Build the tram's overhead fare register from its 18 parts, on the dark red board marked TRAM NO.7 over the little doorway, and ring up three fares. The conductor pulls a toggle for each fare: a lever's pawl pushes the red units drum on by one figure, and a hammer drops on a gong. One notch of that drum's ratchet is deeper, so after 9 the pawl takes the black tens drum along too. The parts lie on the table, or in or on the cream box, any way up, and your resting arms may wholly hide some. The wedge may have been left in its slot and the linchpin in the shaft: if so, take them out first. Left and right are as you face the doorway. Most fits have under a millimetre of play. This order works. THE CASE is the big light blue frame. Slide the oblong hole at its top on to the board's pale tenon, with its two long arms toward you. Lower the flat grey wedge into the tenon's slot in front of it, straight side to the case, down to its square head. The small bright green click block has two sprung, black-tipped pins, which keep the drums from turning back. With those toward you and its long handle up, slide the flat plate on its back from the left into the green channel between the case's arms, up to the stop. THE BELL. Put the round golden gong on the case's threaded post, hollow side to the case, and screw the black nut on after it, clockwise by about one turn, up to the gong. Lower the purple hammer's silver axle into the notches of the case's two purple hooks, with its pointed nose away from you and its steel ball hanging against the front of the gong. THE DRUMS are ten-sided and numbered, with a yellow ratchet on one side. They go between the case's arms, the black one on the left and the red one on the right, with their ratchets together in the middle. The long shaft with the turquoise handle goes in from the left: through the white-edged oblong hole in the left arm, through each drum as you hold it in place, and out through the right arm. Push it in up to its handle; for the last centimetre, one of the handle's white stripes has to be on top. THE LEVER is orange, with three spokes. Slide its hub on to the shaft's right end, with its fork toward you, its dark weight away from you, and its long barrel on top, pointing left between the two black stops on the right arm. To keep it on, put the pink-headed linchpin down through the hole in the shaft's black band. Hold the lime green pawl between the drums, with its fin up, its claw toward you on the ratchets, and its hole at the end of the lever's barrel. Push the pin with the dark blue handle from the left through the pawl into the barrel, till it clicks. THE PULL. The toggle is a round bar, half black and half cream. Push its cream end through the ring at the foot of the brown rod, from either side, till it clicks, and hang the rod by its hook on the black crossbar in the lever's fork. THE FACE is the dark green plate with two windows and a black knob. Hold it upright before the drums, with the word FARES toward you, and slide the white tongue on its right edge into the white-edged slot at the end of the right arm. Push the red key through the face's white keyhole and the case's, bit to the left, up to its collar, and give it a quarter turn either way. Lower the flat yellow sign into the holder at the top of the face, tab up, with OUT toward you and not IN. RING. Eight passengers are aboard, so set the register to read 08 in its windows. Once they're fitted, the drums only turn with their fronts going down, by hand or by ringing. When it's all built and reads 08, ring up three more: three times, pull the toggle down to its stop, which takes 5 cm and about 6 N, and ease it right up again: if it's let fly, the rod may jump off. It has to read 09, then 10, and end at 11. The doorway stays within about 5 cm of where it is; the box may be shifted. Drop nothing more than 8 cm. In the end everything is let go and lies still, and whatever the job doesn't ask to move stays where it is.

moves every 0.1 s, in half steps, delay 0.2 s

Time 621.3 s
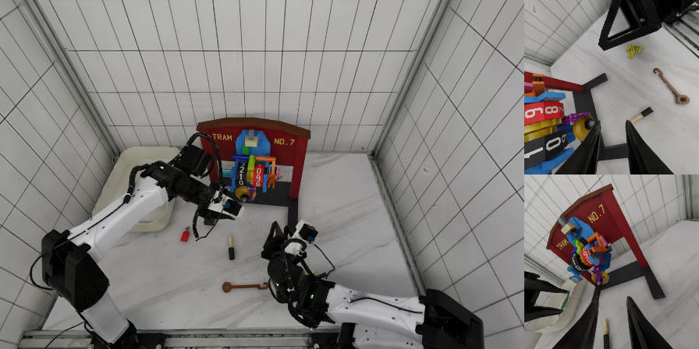C550 R513671347495512599582557497034 L481669356566575503460539417032

R509494482509498527500 L489550466498502522500
R512504478508498525500 L490562454495504526500
R507502483505496520500 L493540467498502520500
R501492490503496518500 L488538468500502521500
R495484495502496515500 L483544464500504523500
